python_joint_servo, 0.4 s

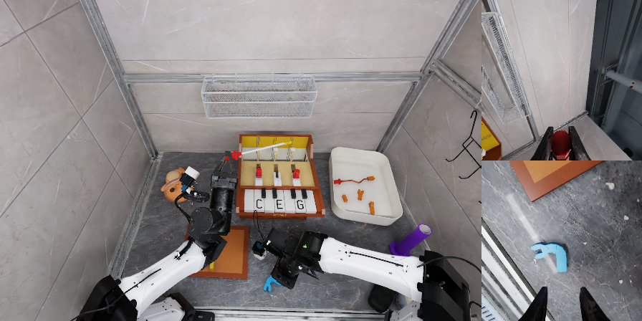R joints 64 96 68 -51 -1 0, 145 4 85, 6 18 -98, 90 -43 -2, 34. L joints -35 66 37 63 -27 -66, 326 173 422, 87 -4 49, -50 -9 86, 16. Camera -102 92 877, 67 7 -73, 8 -100 -2
right.servo_j([1.121, 1.682, 1.195, -0.892, -0.025, -0.008])
right.gripper.move(0.034)
left.servo_j([-0.607, 1.151, 0.647, 1.093, -0.474, -1.148])
left.gripper.move(0.016)

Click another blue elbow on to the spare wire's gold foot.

right.servo_j([1.134, 1.717, 1.147, -0.848, -0.006, -0.011])
right.gripper.move(0.035)
left.gripper.move(0.000)
